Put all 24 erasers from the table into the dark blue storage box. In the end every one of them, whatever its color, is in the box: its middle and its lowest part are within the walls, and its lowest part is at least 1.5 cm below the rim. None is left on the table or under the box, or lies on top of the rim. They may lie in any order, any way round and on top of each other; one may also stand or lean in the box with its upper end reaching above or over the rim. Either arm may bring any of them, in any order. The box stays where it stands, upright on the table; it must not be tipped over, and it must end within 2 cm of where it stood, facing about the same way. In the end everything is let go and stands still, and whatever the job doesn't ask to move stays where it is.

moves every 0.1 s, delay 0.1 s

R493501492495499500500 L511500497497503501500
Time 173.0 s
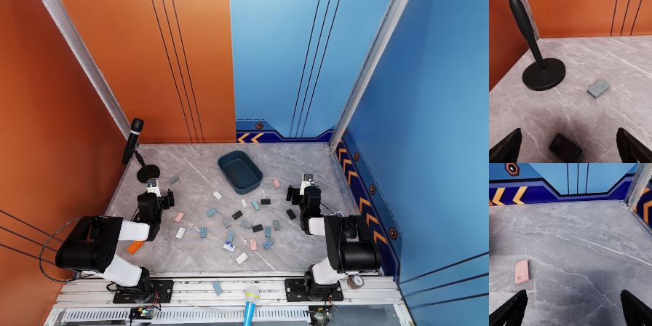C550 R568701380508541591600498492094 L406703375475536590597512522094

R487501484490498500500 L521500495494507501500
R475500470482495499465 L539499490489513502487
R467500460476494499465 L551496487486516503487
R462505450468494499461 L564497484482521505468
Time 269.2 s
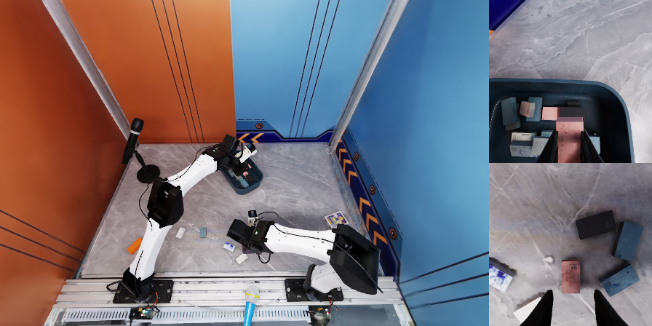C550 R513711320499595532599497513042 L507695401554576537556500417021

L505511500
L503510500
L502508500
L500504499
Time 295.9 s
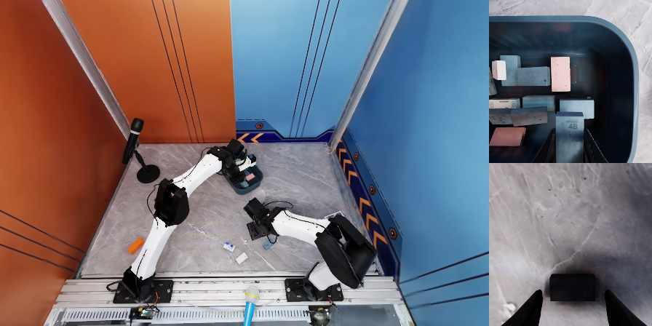C550 R518719337490595530592498538063 L500705392534592521553500415036

R498510503 L495502497497498503500
R498510503 L491480494497496503500
R498511502 L488459493497494503500
R499512502 L471451489497490503506
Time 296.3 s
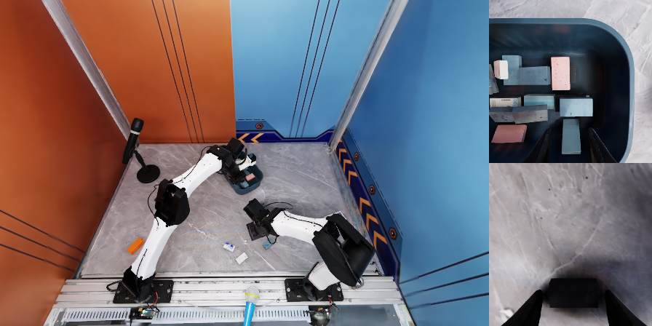C550 R518720337489595531592498538063 L499700392534592522553500415036

R499511502 L454453483495486504506
R500511501 L430479475492484506513
R501511500 L414489480494482505510
R501509499497501499468 L408503486497481504514
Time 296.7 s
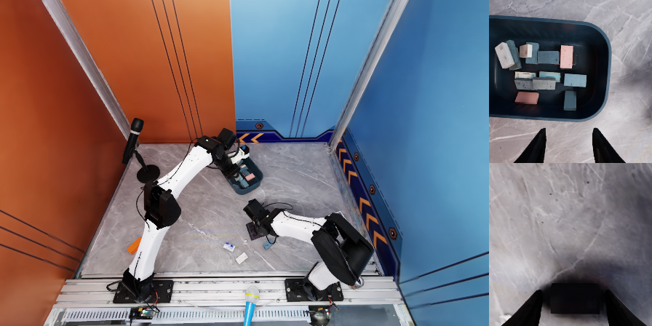C550 R517721338488594532592499538063 L488686385531593521561498420049

R502507498497501499468 L415509495501482501510
R502505498497501499483 L421517497502483501508
R502503498497500499489 L424522496502484501500
R502495498497500499489 L424521495503485501500
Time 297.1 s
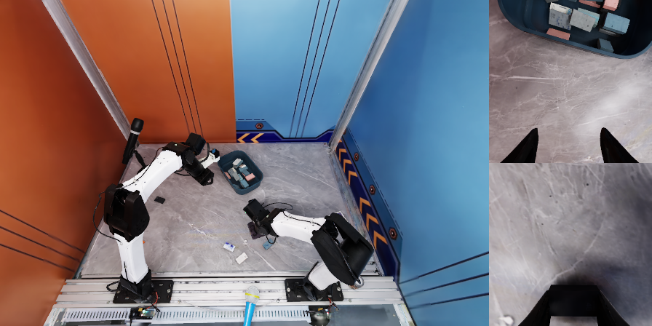C550 R517721339488594533592498538043 L459688380524594523575497434062

R502487498497501498489 L423519495503486501500
R500469502497500499490 L422518494503487501500
R496452509 L423519493503487501500
R491440525501498501490 L425523491502488501500
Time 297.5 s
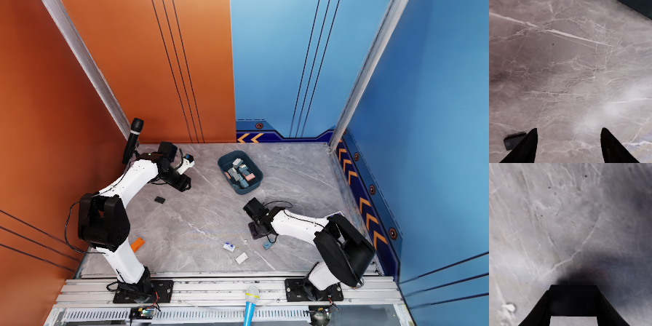C550 R518717337490595529592498539043 L433694377518594527586498449063

R490438535501496500490 L427526489501489500500
R490450548499495499490 L436530491501491500500
R488465555497494497490 L444533492501492500500
R486482560496493496490 L466533496501495500500
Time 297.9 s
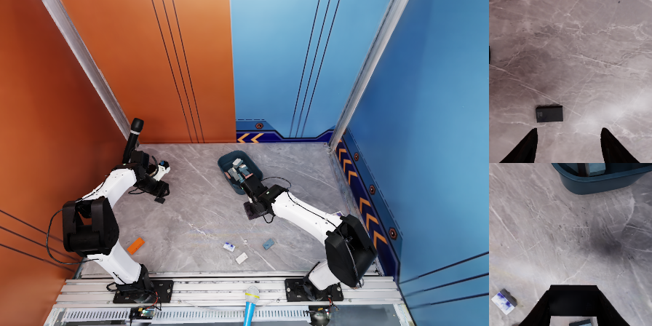C550 R512695351485593534592500540043 L409702373513595530593499463063

R484490562496492496490 L483533500
R483492565497491498490 L496526502
R481492569498491499490 L500521501
R481497570498491499490 L502517499
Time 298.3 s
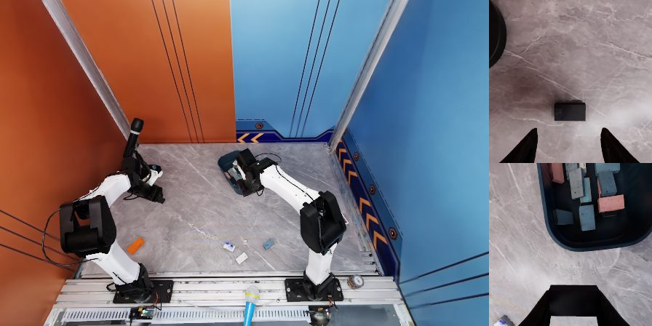C550 R506690373485593533589498545043 L402707373511594534594501467063

R481503569498492499490 L502515497497501498500
R485517558497492499490 L502516495496501498500
R489527547497493499490 L502516494496500498500
R496534527496494498490 L502515493496500499500
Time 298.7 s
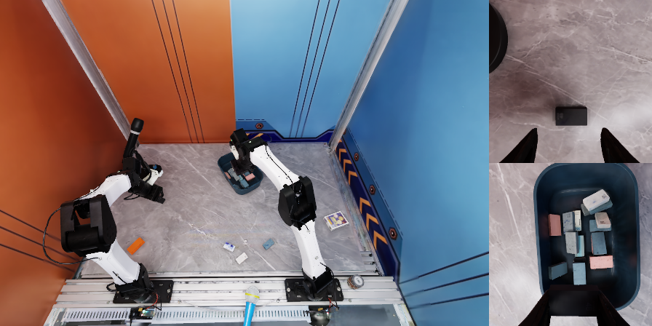C550 R499689396482592534586498550043 L402708374511593534594501466063

R499534515496495499490 L501510495497500499500
R500524507497497499490 L500503498
R500515507
R500513507
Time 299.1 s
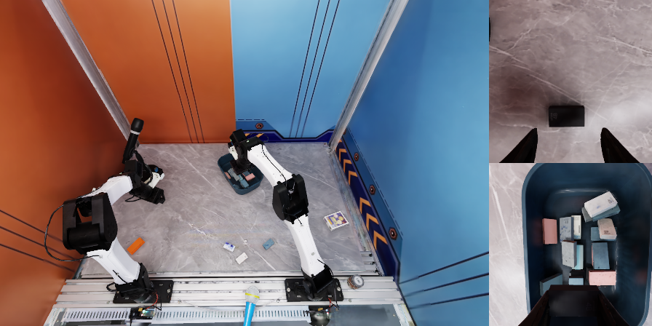C550 R498695400483594530584498554043 L403711372512594531594499466063

R500513507
R500513507
R500513507
R500510507
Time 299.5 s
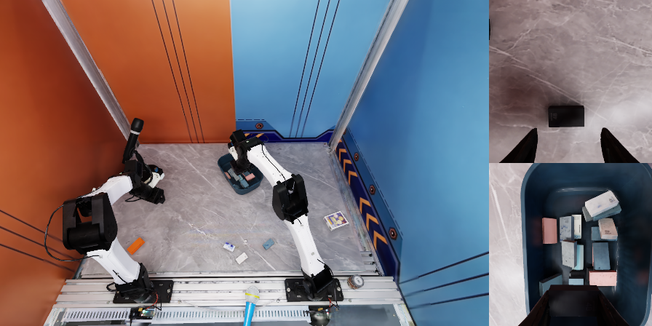C550 R498698400483594529584498554043 L403711372512594531594499466063

R500504506
R499496505
R498493503502500502490
R498495502
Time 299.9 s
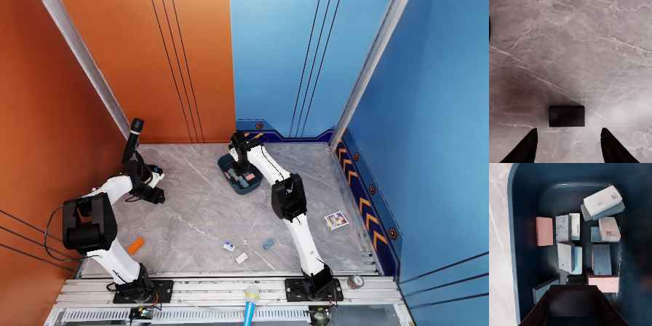C550 R498700401483594529584499554043 L403711372512594531594499466063

R500497500
R501498499
R501498499
R501498499
R501498499
hold
R501498499
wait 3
R499507502 L498510499
R497515506 L495520498
R495526508 L496525498
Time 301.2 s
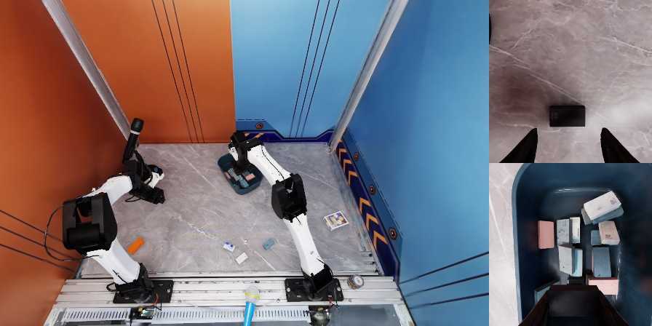C550 R497699402482594530584499554043 L402712372512594532594499466063

R495536509 L499527499
R496541507 L501522502
R497542504497500498490 L501518504
R498534502497500498515 L502515503
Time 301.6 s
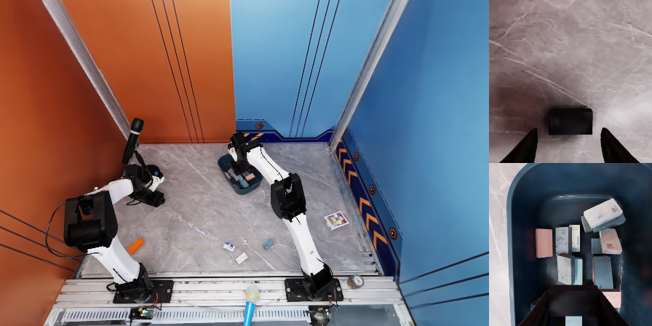C550 R496704404481593531584499554043 L401717372512594531594499467063

R499525501498500499515 L502514501
R500509499499500499511 L503515499
R502498496 L503515499
R506478487 L503516499
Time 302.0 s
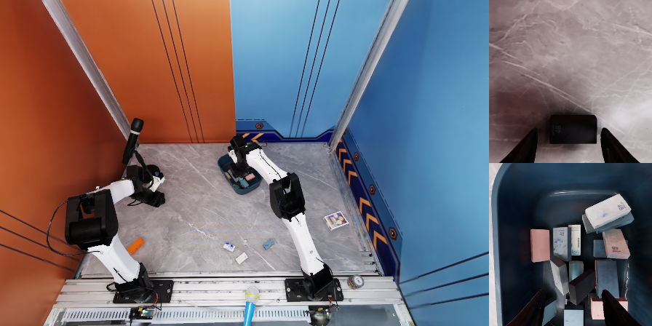C550 R496706405481593531584499554057 L401719373512594532594500467063

R510459478498499498500 L503515498
R517448460499498499500 L503515498
R522443444500497500500 L503516497
R527461429500497500500 L502516496
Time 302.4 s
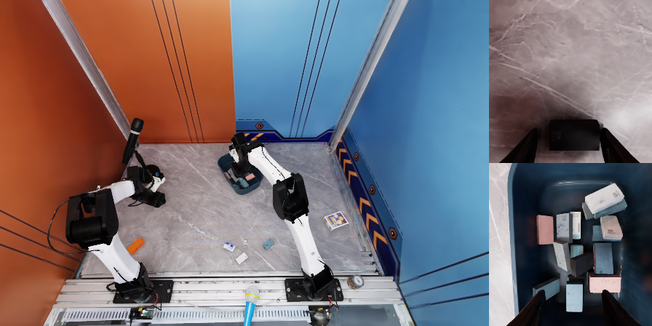C550 R500698397482594529584499555057 L401720373512593534594500466063

R525481427500496500500 L502516495497500500500
R523504428500496499506 L502513494496500500468
R518515431500495500506 L502510493496500500468
R517516433502495500500 L501508493496499501483
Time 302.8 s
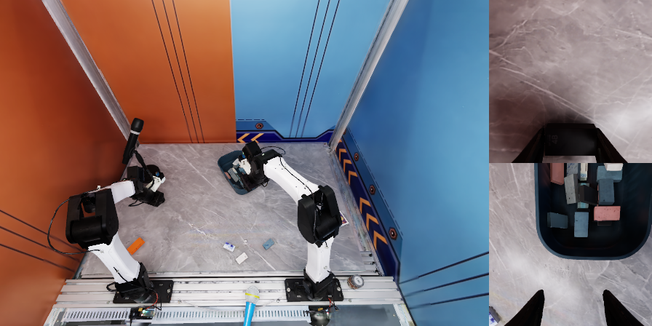C550 R512691372483595526583499556061 L401720374513593535594500466046

R517513436503496501500 L502506493496500501488
R518511437504497502500 L502496493496500501488
R519512437503497501500 L503486494496500501488
R520517436 L505464496497501500490
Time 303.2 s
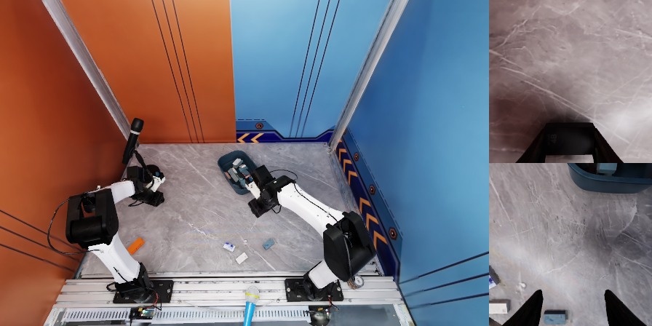C550 R519697348481595525579500561063 L402720373513593534594499466044

R521520435501498500500 L506443500499503501490
R519526442 L518424506502507501490
R518530450500500499500 L530418506502512500490
R511530471 L553433503500515499490
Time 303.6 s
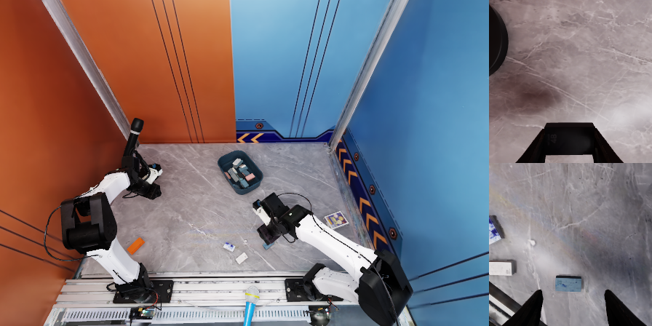C550 R526703326478594525576501565063 L403703376513593534593500464044

R506530487 L568449500497515498490
R502519500501503498500 L580471498496515497490
R499510503 L583484501496513497490
R499504504 L583497506497511497490
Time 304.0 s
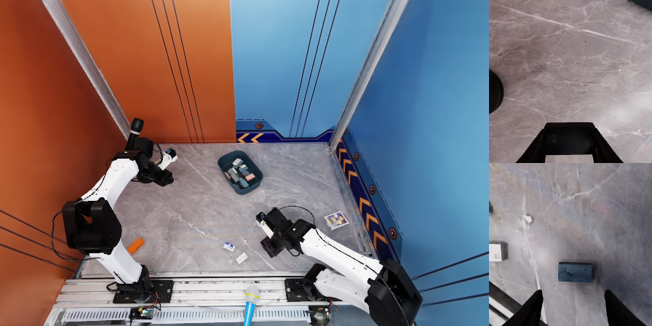C550 R529710320479595524576500564063 L428684380522591534583501444044

R500504502 L582505510497510498490
R501505501 L582507513498510498490
R502505500 L581505516500509499490
R502505499 L581503517501509499490
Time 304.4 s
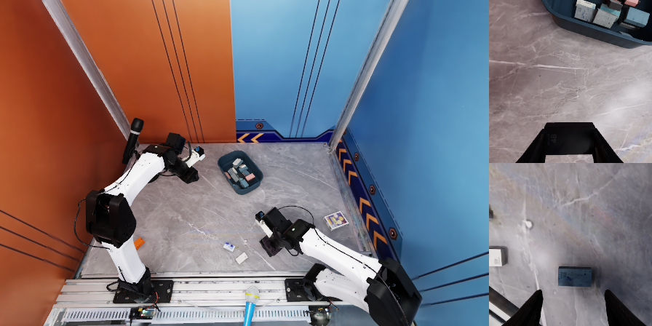C550 R528710321479594525577500564063 L455685383529591529573498431044

R502503499 L581503517501509499490
R502502499 L580508516501509500490
R501502499 L579513515501509500490
L570524512500509501490
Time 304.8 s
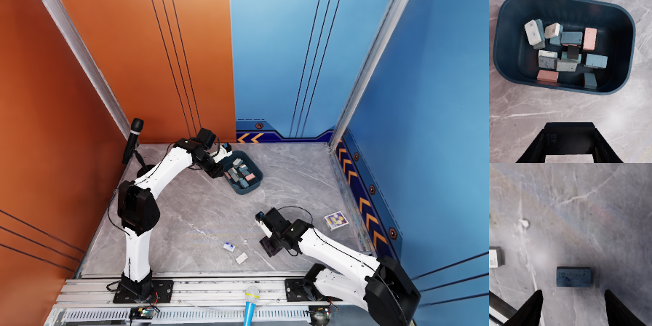C550 R528711321480595526577499563063 L479685388536589527563499423044

L561533510499508501490
L538539505499506502490
L522539502499505502490
L508526502
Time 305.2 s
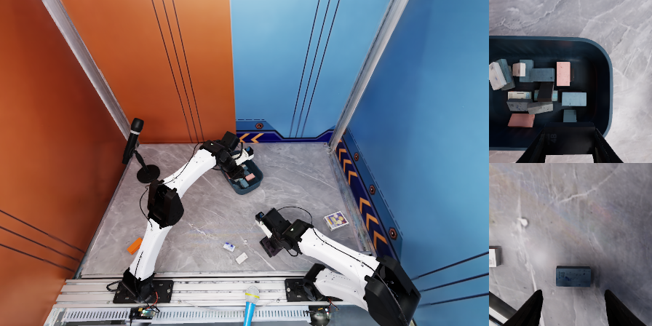C550 R529711321481595525577499563063 L498693390538589523555498416044

L506514505
L506511504
L505512502
L504512502
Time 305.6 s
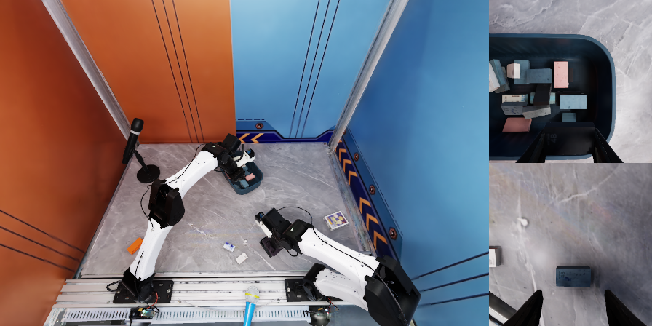C550 R529711321481595525577499563063 L499695391539589523554499416044

L504512501
L504511501
L503509500
L502506500
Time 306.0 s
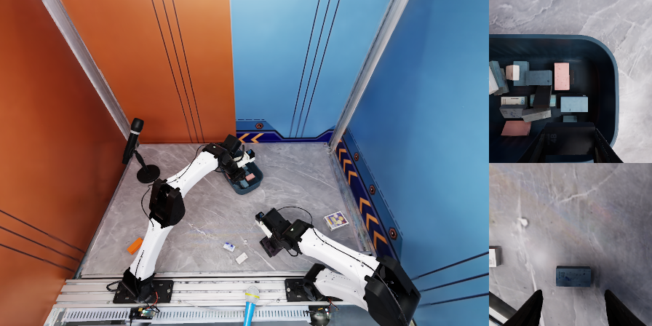C550 R529711321481595525577499563063 L499697391539589523553499415044

L500502500
L500499500
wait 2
R499508500 L503508502
R499517501500502501500 L506517504
